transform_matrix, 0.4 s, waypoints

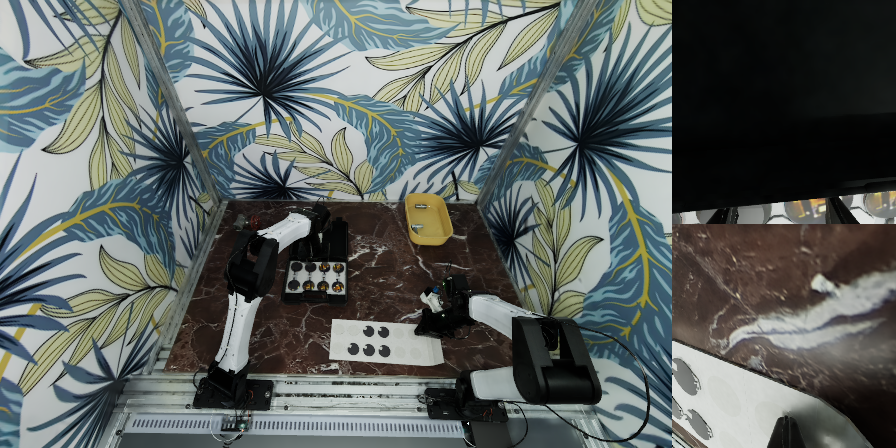R 185 -211 14, 2 50 -86, -2 -86 -50, 0. L 412 115 28, 4 -12 -99, -1 -99 12, 49. Camera -145 32 870, 66 2 -75, 4 -100 1
right matrix: 1.000 -0.018 0.018 0.185 -0.024 -0.864 0.503 -0.211 0.007 -0.503 -0.864 0.014; gripper: 0.000
left matrix: 0.999 -0.009 0.040 0.412 -0.004 -0.993 -0.118 0.115 0.041 0.118 -0.992 0.028; gripper: 0.049

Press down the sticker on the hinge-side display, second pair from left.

right matrix: 0.999 -0.034 -0.007 0.177 -0.027 -0.882 0.471 -0.216 -0.023 -0.470 -0.882 0.005
left matrix: 0.984 -0.173 0.041 0.402 -0.166 -0.978 -0.127 0.109 0.062 0.118 -0.991 0.074
